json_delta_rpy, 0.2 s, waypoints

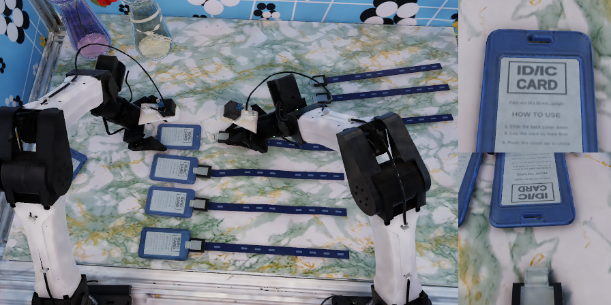R 402 4 14, 4 82 -58, 100 -8 -3, 28. L 409 170 15, -5 -63 -77, -100 3 4, 79. Camera 3 -5 852, 39 1 -92, 1 -100 -1

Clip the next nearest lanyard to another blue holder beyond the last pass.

{"right": {"position": {"x": 1.1, "y": 19.6, "z": 2.7}, "rotation": {"roll": 0.5, "pitch": -1.2, "yaw": 1.0}, "grip": 0.16}, "left": {"position": {"x": 1.6, "y": -3.4, "z": 1.9}, "rotation": {"roll": -9.3, "pitch": -1.6, "yaw": -1.4}}}
